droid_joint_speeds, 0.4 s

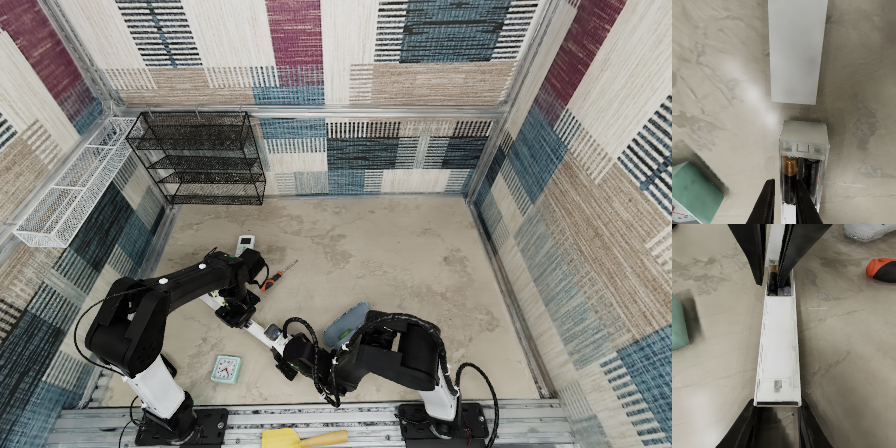R joints 72 113 38 42 14 8, 180 100 13, 49 68 -54, 82 -58 1, 28. L joints -24 100 62 -59 -2 -79, 242 204 34, -13 9 -99, 81 -57 -16, 15. Camera -114 -61 890, 64 0 -77, -2 -100 -1

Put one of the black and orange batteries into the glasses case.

[0.00, 0.00, 0.00, 0.00, 0.00, 0.00, 0.89, 0.00, -0.01, 0.00, 0.01, -0.01, -0.01, 0.83]
